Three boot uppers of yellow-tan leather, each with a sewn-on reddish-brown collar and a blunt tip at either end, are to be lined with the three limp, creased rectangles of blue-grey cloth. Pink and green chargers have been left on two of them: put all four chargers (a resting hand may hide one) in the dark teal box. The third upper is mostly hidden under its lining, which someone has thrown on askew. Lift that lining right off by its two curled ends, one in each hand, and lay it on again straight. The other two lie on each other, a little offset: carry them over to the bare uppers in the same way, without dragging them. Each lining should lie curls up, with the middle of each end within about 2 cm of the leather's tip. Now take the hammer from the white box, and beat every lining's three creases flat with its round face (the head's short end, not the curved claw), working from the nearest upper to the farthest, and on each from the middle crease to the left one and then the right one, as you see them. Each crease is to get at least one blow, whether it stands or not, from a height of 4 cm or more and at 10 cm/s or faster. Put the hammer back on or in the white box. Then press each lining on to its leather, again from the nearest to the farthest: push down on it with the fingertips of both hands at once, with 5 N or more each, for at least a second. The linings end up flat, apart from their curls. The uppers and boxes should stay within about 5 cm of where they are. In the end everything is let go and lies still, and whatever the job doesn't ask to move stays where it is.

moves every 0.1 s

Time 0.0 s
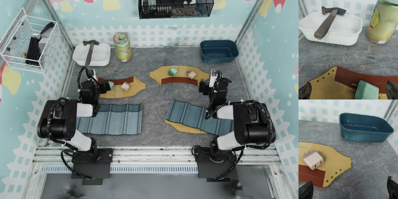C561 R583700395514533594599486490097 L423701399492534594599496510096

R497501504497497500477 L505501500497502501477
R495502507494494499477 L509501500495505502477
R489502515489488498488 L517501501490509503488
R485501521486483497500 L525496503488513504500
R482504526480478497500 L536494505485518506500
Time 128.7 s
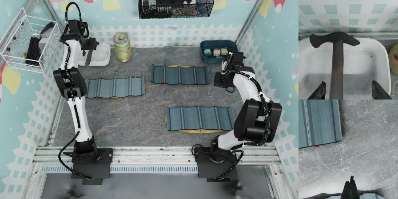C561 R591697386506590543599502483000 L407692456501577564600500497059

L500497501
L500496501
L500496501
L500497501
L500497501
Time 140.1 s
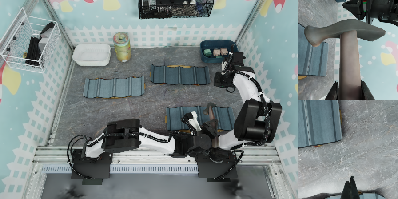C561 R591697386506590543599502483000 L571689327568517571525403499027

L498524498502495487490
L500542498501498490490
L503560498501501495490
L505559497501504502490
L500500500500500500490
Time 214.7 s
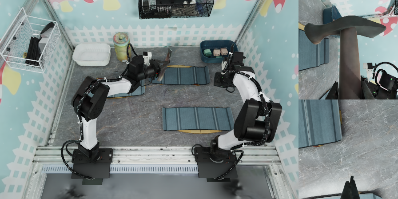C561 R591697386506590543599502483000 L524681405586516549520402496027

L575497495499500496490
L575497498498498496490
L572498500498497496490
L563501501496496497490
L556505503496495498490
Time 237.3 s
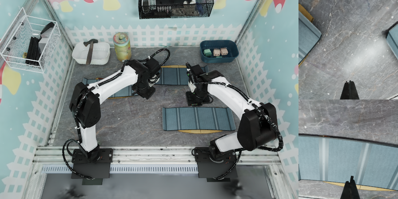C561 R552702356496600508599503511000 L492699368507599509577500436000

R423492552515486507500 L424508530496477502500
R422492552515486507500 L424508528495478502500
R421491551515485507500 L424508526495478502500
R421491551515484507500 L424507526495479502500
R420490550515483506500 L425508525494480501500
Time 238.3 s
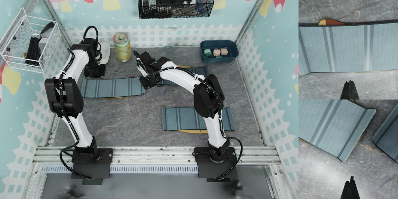C561 R490702389475593527583506556000 L425697398499599514600501500000

R444492530510484503500 L459528511490489499500
R454495524508486502500 L475539504490493498500
R461498520506488502500 L486546502491496498500
R465506516505489501500 L496543500493498498500
R466513515504490501500 L500541497493500498500
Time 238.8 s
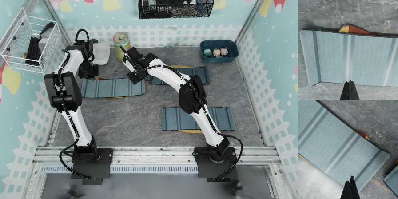C561 R474703399469590531574502567000 L415706402498599511600501509000

R470523513503491501500 L501532495493500498500
R474529510503493501500 L501525495493500498500
R481526508502495502500 L501521493493500498500
R482517508503496503500 L501521491492500498500
R484517508504497505500 L501533490491500498500
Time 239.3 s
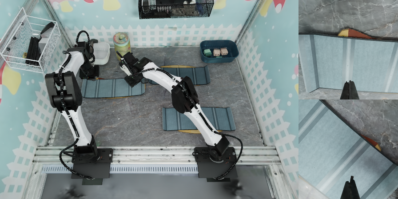C561 R470714401470591529571501570000 L415709403498599513600501509000

R485522507504497505500 L501543490491500498500
R486531505504497504500 L501552491492500499500
R486533505504497505500 L501552494494500499500
R490531501501497502500 L501539494495500499500
R496531496498497499500 L501529493494500499500
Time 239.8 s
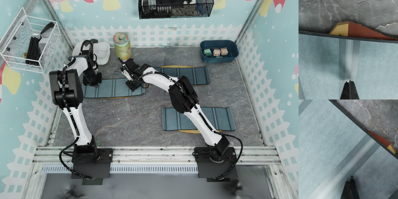C561 R470724401470591530571500570000 L415723400499600507600500509000

R505541486493497494500 L501525488492500499500
R516558476487498488500 L502528483489500498500
R525571468483498484500 L502532477486500498500
R533584460479498480500 L502533474485500498500
R532583461480498481500 L502532475486500498500
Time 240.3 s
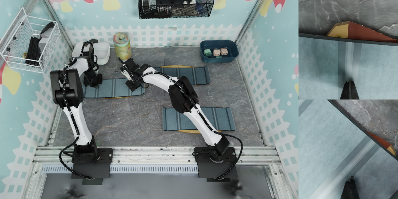C561 R470725402470591530571500570000 L415725400499600506600500509000

R532582461480498481500 L502532475486500498500
R532582461480498481500 L502532475486500498500
R532582461480498481500 L502532475486500498500
R532582461480498481500 L502532475486500498500
R532582461480498481500 L502532475486500498500
R532582461480498481500 L502532475486500498500
R532582461480498481500 L502532475486500498500
R532582461480498481500 L502532475486500498500
R532582461480498481500 L502532475486500498500
R532582461480498481500 L502532475486500498500
R532582461480498481500 L502532475486500498500
R532582461480498481500 L502532475486500498500
R532582461480498481500 L502532475486500498500
R532582461480498481500 L502532475486500498500
R532582461480498481500 L503532475486500498500
R532582461480498481500 L502532475486500498500
R532582461480498481500 L502532475486500498500
R528573465482498483500 L502532475486500498500
R525564470484498485500 L502532475486500498500
R518548479489499489500 L502524481489500499500
R512531487493500493500 L501516487493499499500
R507519493496500496500 L500506493497499500500
R502506499499500500500 L500496499500499500500
R501492499500500501500 L500479497
R502479498500500501500 L500463497
R501459497501500503500 L501444498
R501438498503500504500 L502432497
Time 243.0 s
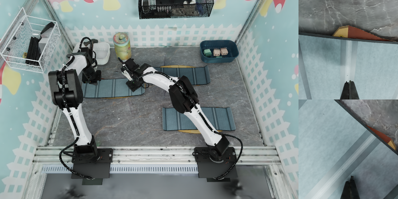C561 R471724400472592528571500570000 L415719402499600508600500509000

R503425503505501507500 L511439494499501499500
R505416507507502509500 L519452490497503499500
R521430509505505507500 L537473490497507498500
R536448513502509505500 L553485493499510498500
R557469517497513502500 L570492499503513497500
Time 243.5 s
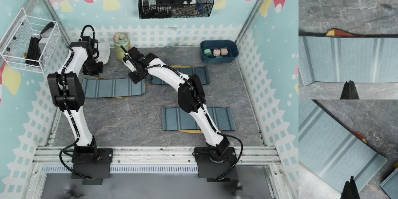C561 R476704401470590531573501568000 L422701404500599513600500503000

R571484517494516500500 L579493505506515496500
R578490517493517499500 L582495509509515495500
R579488517493518500500 L583497512510515495500
R577484517494517501500 L582499514511514495500
R576483516494517501500 L583500516510514495500
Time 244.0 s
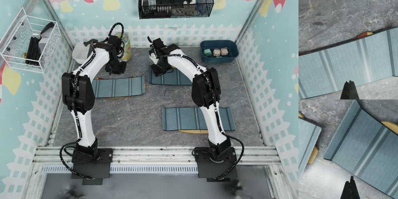C561 R512705410485595526589502546000 L458699407509597524597497476000

R576485514494517501500 L584502520510514495500
R577487512493517500500 L584505522510515495500
R577488511493516500500 L584508519510515496500
R576486512493516499500 L583508518510515496500
R570487514494514499500 L581506518510515496500
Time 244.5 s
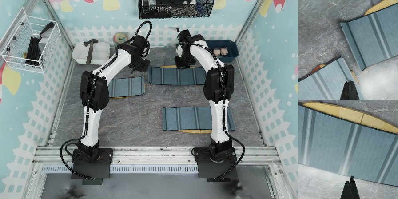C561 R543703416494598519597502523000 L488699413520592534590496457000

R565494514493513499500 L577506517510515497500
R554512508490510498500 L564515516508513498500
R545522504489507498500 L554524514506511499500
R528531501490504499500 L537535512503507501500
R516534501493501499500 L526542512501505501500
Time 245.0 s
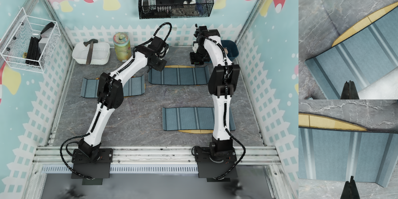C561 R566707421498599510600501506000 L513703420530587540582498442000

R506529502496500500500 L516537509
R502525503498499500500 L512530508
R501529506 L511529505
R501535507 L510533504
R501541507 L508543502
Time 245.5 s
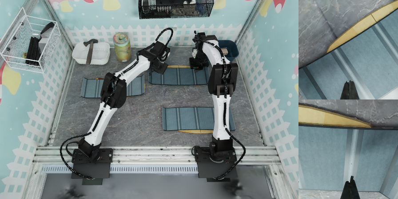C561 R567717419499600505600501505000 L515713423531586540581499442000

R501542509 L506552499
R501535507501499500500 L502551494496501504500
R501529504499499500500 L498551488493501506500
R501528498496499500500 L489559477487501510500
R502534491492499500500 L482568467483501514500
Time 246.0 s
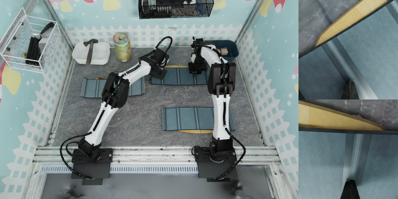C561 R567725419499600503600501505000 L514725421528588537581499442000

R502542485489499500500 L476574459479501516500
R502550480486499500500 L468588449474501520500
R502550481487499500500 L469586450475501519500
R502549482487499500500 L469586451475501519500
R502549482487499500500 L469586451475501519500
R502549482487499500500 L469585450475501519500
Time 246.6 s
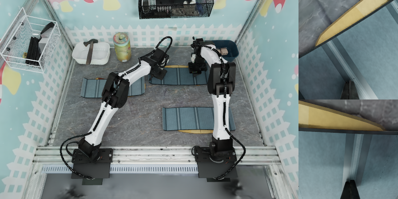C561 R567725419499600503600501505000 L514725421528588537581499442000

R502549482487499500500 L469585451475501519500
R502549482488499500500 L469586451475501519500
R502549482488499500500 L469585451475501519500
R502549482488499500500 L469585450475501519500
R502549481487499500500 L469585450475501519500
R502549480487499500500 L469585451475501519500
R502549481487499500500 L469585451475501519500
R502549481488499500500 L469586451475501519500
R502549482488499500500 L469585451475501519500
R502549481488499500500 L469585451475501519500
R502549481487499500500 L469585451475501519500
R502549480487499500500 L469585451475501519500
R502549480487499500500 L469585450475501519500
R502549481487499500500 L469586451475501519500
R502541485490499500500 L472577455478501517500
R502532489492500500500 L475569460480501515500
R501518495496500500500 L481553469485500512500
R501504501500501500500 L487537479489500508500
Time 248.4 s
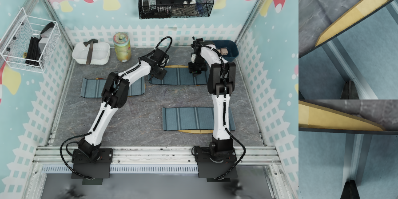C561 R567725419499600503600501505000 L514725421528588537581499442000

R501489501501501500500 L492524486493500505500
R501474501503501500500 L497511494497500502500
R501455501505501500500 L498501494497500502500
R501436503507501500500 L500489496499500501500
R503427503511501500500 L501470495499500500500
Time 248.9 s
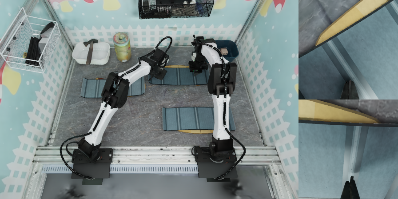C561 R567718418499600503600501505000 L514724421528589537581499442000

R505427499511502500500 L501450495500500499500
R509443488509503500540 L500435495
R512459484508504500540 L499428494503499498500
R518473478507507500540 L492438490502498498540
R522479478509508499522 L485454485500497499540
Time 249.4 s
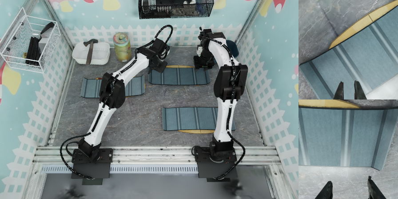C561 R569703412499600508600501503045 L514706421530587540581499441013

R525480478513509499514 L477472481498495501540
R527480477515510499500 L471486480497493501521
R533478472518512498500 L459493477497489501514
R537477468520513498500 L450493476499486500500
R541477462521515497500 L441488473501483499500
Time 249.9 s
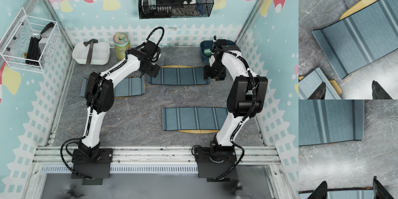C561 R580701394502599516600499491059 L501702410525590536585498447059

R543476461521515497500 L438482473504482498500
R540478466520514497500 L435482472504481498500
R537480470519512497500 L434484472504481498500
R530484477516509497500 L433488471502480499500
R525486481514507497500 L432491468501480500500
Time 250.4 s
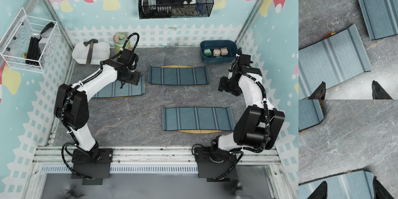C561 R597695373511594532595500469059 L471696393516590542595498469059

R518487490512504498500 L431493466500480500500
R513489495510502498500 L430494464500481501500
R507490502508499499500 L429495463499481501500
R503492506507498499500 L429497460498482502500
R501492508506498499500 L430499458496482502500
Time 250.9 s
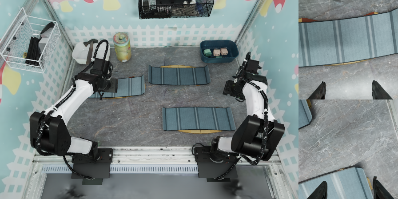C561 R601694368514592536594500465059 L442693378505588547600497495059

R501492508506498499500 L431500457495484502500
R501492508506498499500 L439501459494486502500
R501492508506498499500 L447503461494489502500
R500493507505498499500 L459505466493493501500
R500495505503499500500 L467506470493495500500
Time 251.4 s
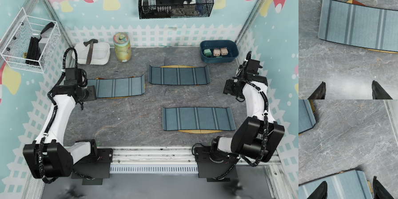C561 R601693370514591539594500466059 L419690366493588546599499516059

R500498503 L478506477494498500500
L486506482495500499500
L495505488495502499500
L499505492496502499500
L503504494496502499500
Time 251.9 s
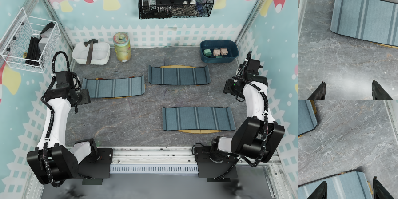C561 R601692370513590541594501467059 L412691361491590543598500520059

L502504495497501499500
L502504496497501499500
L502504496497501499500
L502503497
L501503498
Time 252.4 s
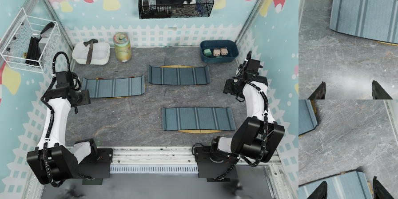C561 R601692370513590541594501467059 L412691360492590542598500519059

L501502499
hold
hold
hold
hold
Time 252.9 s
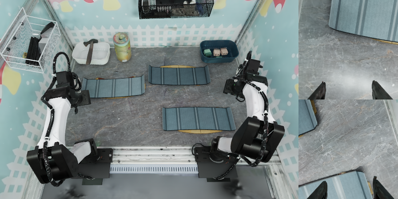C561 R601692371513590541594501467059 L412692359492591540598500519059

hold
hold
hold
hold
hold
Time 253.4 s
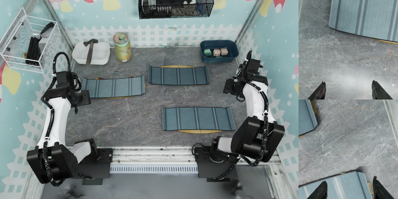C561 R601692371513590541594501467059 L412692359492591540598500519059

hold
hold
hold
hold
hold
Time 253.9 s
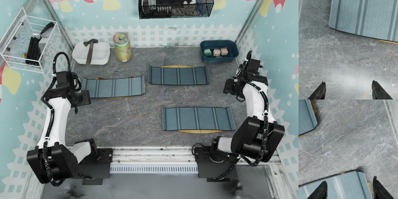C561 R601692371513590540594501467059 L412692359492591540598500519059

done
